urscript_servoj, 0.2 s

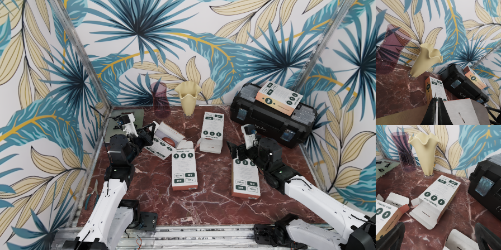R joints 31 62 35 9 1 -1, 321 -116 211, 81 46 -36, 49 -87 -1, 90. L joints 3 43 26 14 25 -38, 313 250 277, 93 -36 -6, -25 -73 64, 2. Camera -135 55 883, 61 6 -79, 10 -100 0
servoj([0.5349, 1.0887, 0.6095, 0.1597, 0.0214, -0.0219]) # right
rq_move(0) # right
servoj([0.0503, 0.7460, 0.4621, 0.2521, 0.4327, -0.6717]) # left
rq_move(250) # left

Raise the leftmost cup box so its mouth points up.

servoj([0.6326, 1.1552, 0.6740, 0.1746, -0.1132, -0.0776]) # right
servoj([0.0854, 0.7370, 0.3369, 0.4376, 0.4567, -0.6573]) # left
rq_move(255) # left
